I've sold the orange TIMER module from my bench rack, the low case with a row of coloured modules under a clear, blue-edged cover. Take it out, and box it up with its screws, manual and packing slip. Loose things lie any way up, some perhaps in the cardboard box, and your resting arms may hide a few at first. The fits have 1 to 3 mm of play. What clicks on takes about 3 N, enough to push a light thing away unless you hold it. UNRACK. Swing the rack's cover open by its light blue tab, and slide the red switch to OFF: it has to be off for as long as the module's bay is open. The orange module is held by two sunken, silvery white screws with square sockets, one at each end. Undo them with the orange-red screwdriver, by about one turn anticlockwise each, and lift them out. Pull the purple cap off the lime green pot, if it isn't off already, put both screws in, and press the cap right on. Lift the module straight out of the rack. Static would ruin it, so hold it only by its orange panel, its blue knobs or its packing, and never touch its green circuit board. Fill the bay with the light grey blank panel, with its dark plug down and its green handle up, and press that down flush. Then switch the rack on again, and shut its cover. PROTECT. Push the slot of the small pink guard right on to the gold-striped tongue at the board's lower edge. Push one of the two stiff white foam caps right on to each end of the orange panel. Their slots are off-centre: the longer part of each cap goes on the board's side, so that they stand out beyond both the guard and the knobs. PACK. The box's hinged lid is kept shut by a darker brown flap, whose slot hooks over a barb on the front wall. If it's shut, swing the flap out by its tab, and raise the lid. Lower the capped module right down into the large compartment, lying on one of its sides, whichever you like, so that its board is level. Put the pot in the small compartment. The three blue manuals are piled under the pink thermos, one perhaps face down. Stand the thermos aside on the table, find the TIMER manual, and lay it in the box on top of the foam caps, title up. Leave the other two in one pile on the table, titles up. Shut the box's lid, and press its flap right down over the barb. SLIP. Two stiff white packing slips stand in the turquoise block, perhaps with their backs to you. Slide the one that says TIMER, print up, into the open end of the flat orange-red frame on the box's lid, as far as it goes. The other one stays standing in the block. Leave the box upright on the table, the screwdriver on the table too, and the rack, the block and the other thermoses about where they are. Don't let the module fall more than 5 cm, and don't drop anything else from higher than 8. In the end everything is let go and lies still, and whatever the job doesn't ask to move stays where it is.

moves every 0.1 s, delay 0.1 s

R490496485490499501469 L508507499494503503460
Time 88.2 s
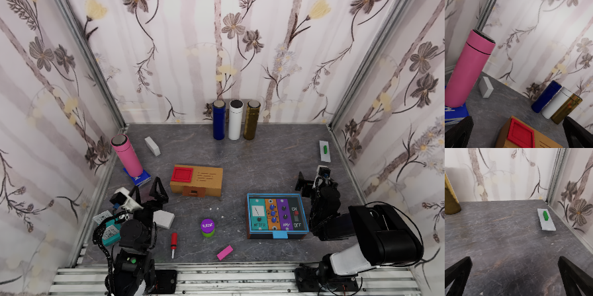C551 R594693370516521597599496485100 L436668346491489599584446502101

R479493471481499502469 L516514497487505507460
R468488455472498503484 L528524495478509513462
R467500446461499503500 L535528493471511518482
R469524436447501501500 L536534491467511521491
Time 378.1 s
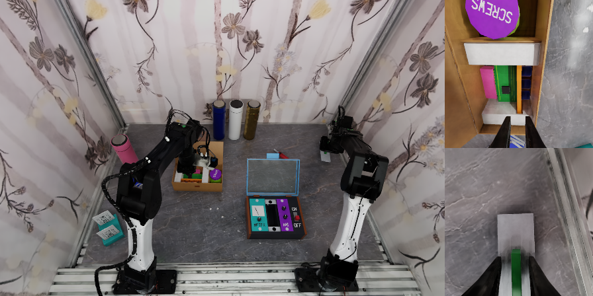C551 R628713421511588547597500477032 L468695372500600501498501400017

hold
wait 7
R500499500500499500473 L498499498503495498540
R500499500500499500473 L496497495506490497540
R500494500500499500489 L490493490511480493540
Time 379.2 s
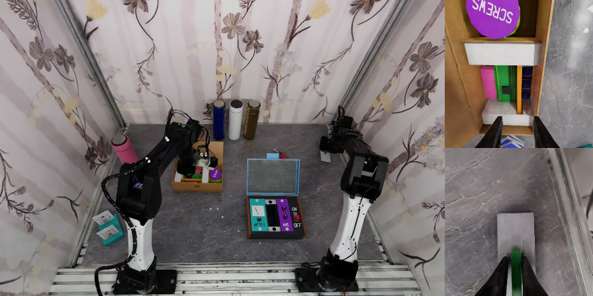C551 R629713421511588547597500477013 L468696372501600502499502400045

R500488500 L486486487517471490530
R497481490 L483482490521465487520
R494474480499499500500 L483481496524462486506
R488470464 L482483503524461486500
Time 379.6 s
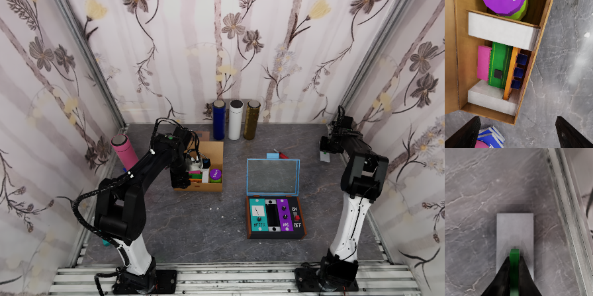C551 R628713419510589545597500477010 L461692364507598519529516406085

R485465456500498500491 L480485506524461485500
R482461451502497500491 L476485509524460486500
R480456454505496499491 L472484510525460486500
R476457451506496499491 L469482513525459486500
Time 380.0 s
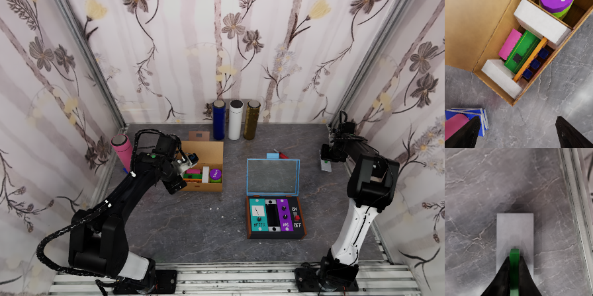C551 R622708400509592539597500478010 L454688362508591541563528427085

R471459449506495499491 L465481515526459486500
R468462446505495499491 L462480518526459486500
R466465445505495499491 L459480518526459487500
R465469443504496499491 L456479520526459487500
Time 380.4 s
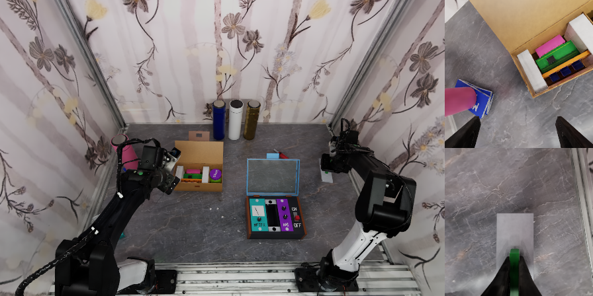C551 R612699380507591541598500482010 L443684364499579561588529463085

R463473441503496500491 L453478521527459487500
R462477440502497500491 L449477523528459487500
R461480439 L447476523528459487500
R458483439500499500491 L444474525529459487500
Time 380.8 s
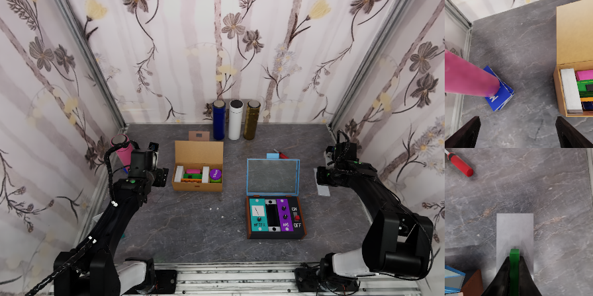C551 R600693363505590543599500488010 L431681368484568571597523499085

R457486439500500500491 L443474526529459487500
R454489442500500499491 L450481523524465489500
R453493443499501499491 L459484519521471491500
R448496451500503499491 L474483513517481495500
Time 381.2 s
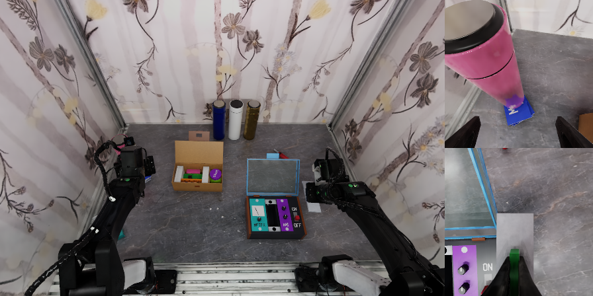C551 R582688344501589545600500497010 L416678374465557574593509537085

R447499459500505499491 L484481510514487497500
R445503475502507499491 L490482508511492499500
R445504491504509499491 L493486506508494500500
R456506506506510500491 L493488505507495501500
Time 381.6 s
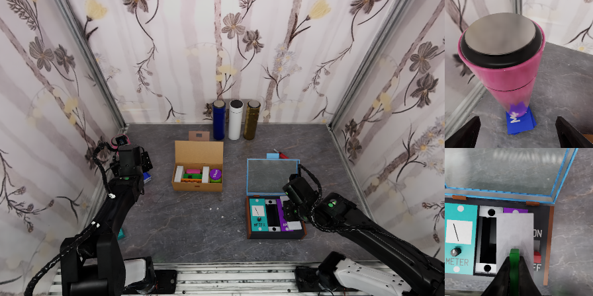C551 R560690330499590543600498508010 L412676375460553575589502546085

R464505516509510503491 L493489505506495501500
R480502519510509505491 L495490505505496501500
R489501517509507505491 L496494503504497501500
R495499512507505504491 L498497502
